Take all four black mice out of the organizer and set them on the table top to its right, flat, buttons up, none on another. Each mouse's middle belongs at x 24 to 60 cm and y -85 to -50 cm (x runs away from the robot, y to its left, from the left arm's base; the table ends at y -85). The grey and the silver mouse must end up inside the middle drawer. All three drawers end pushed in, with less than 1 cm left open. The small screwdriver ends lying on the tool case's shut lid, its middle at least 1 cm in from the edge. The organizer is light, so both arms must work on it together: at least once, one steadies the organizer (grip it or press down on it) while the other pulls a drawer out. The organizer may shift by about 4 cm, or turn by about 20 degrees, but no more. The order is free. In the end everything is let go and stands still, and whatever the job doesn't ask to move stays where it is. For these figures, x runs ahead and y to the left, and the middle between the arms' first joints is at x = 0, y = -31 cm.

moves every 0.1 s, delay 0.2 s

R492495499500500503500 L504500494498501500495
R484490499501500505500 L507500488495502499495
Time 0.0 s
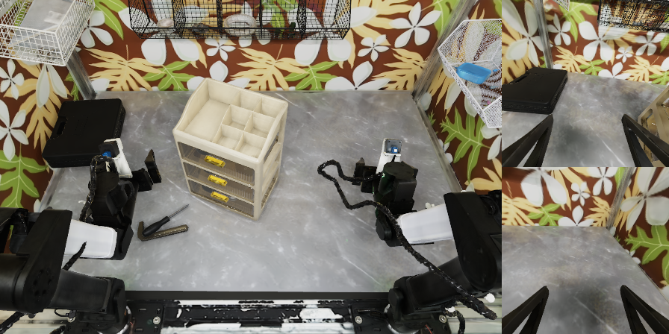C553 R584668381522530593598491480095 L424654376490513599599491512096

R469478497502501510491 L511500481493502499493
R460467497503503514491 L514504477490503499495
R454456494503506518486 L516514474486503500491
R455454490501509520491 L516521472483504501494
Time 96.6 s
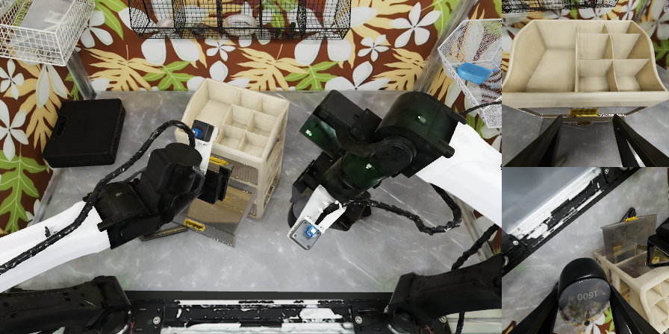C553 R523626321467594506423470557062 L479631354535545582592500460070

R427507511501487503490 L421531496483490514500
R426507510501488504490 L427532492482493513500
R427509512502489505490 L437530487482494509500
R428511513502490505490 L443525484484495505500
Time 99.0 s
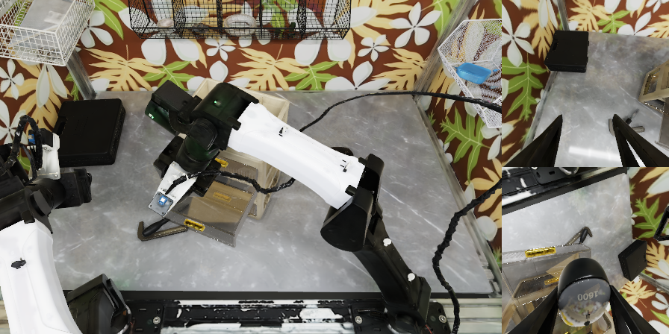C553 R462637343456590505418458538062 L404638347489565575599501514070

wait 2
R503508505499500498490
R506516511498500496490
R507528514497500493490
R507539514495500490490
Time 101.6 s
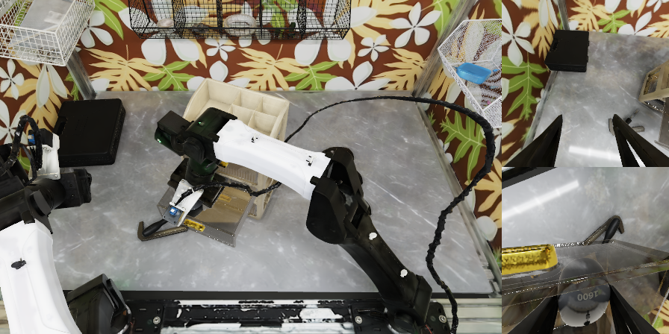C553 R465663348472596497412476541068 L404638347489566575599501515070

R503495498
R503495499
R502495499
R502495499
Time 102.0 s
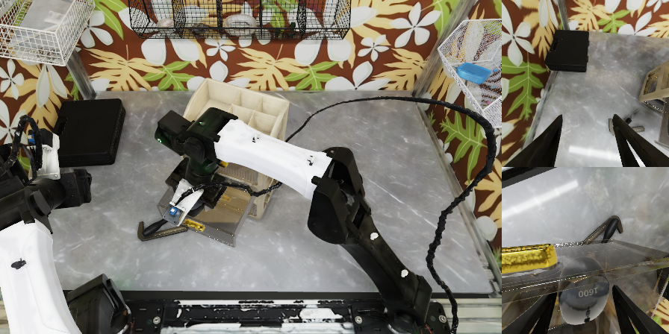C553 R465663348472596497412475541073 L404638347489566575599501515070

R502495499
R502496499
R502497499
R502500499
R501502499
R501502500
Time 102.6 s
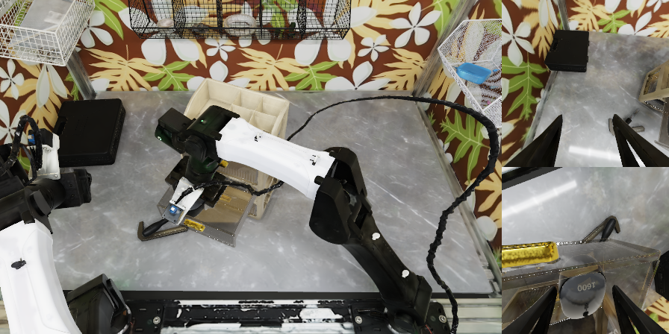C553 R465661348471596498413474541073 L404638347489566575599501515070

hold
hold
R503493500 L509501498499501499500
R505485500 L519502496
R508471499 L534503491497502497500
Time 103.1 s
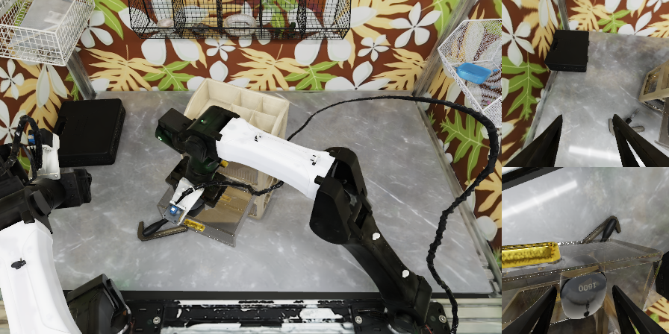C553 R465662348471596498413475541073 L404638347489566575599501515070

R509459500501500502500 L544505484495502496500
R518453492502499502500 L545509478493501495500
R527453484502499501500 L541511475493500495500
R545469472501497493500 L533513474492499497500
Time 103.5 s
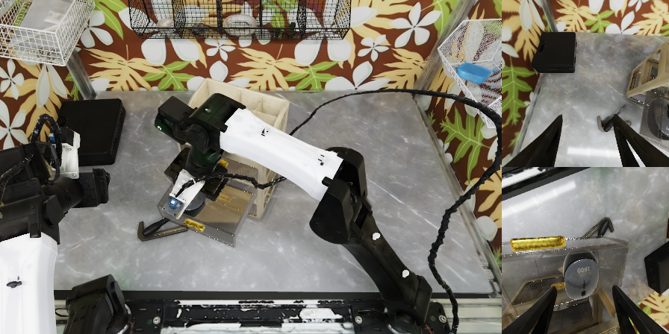C553 R466652348469595499413472541073 L417637347496565576600499505070

R556482467500496487500 L528512474494499498500
R564499467500495483500 L524512475495499500500
R563509469499495482500 L520511476497500501500
R564513474500496483500 L517513478498500502500
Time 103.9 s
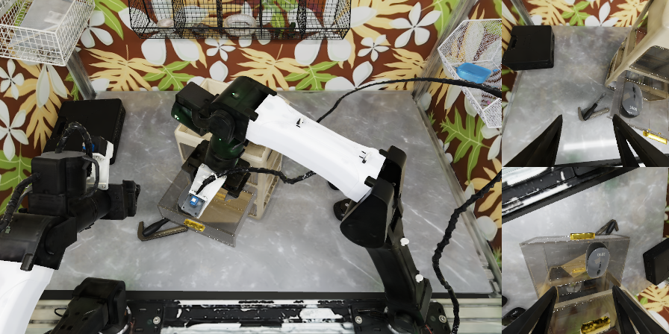C553 R481641341474596499411476539073 L433638341508568573600495494070

R563511478501496486500 L514513479499500504500
R563511479501497489500 L513516481500501505500
R563511481502497491500 L511518482501502506500
R557512484502498493500 L510521483503502507500
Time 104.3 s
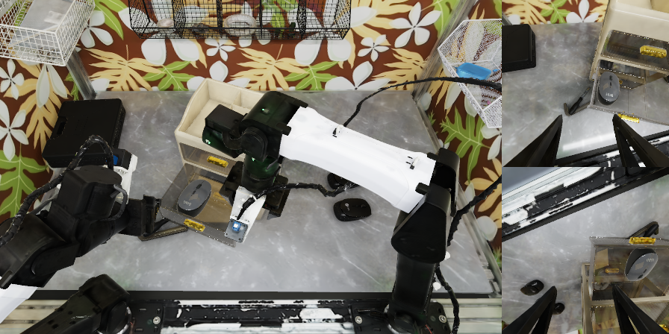C553 R502644330491600496407493536073 L446638334518567572598494480070

R552512487503499495500 L512522484505503507500
R538511491503499497500 L517525484508503505500
R528509493503499498500 L519528486509502504500
R512506499 L521529496510500502500
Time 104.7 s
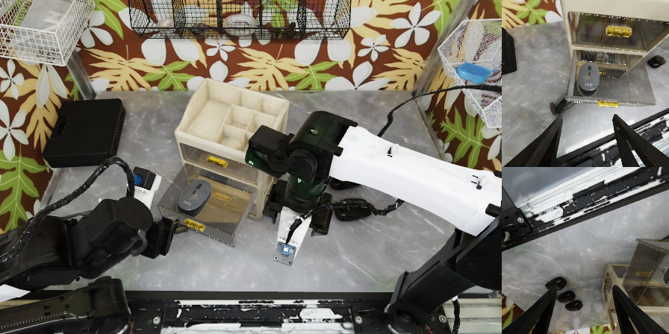C553 R523646323498600497406499534073 L456642327528566570594497466070

R504506503 L522526507510497499500
R499505505 L518516522509495497500
R499505504 L516508529507497497500
R500505503 L515502538507498498500
